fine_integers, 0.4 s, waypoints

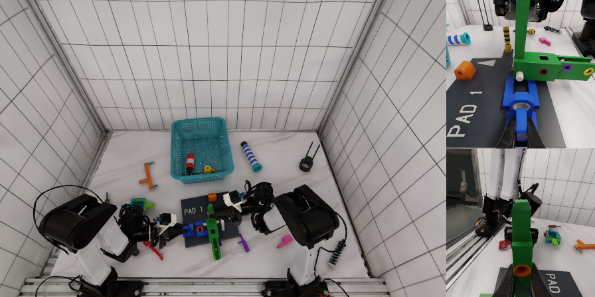R 213 -25 152, -20 98 0, 98 20 8, 14. L 195 81 55, 19 -94 -27, -98 -20 -1, 10. Camera -123 -60 886, 65 0 -76, 0 -100 0
21333,-2524,15215,-10110,-13523,-11225,1443,19466,8089,5516,15690,-12892,12001,968

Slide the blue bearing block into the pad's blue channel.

21208,-2909,15092,-10132,-13640,-11186,0,19482,8084,5513,15686,-12893,12008,0
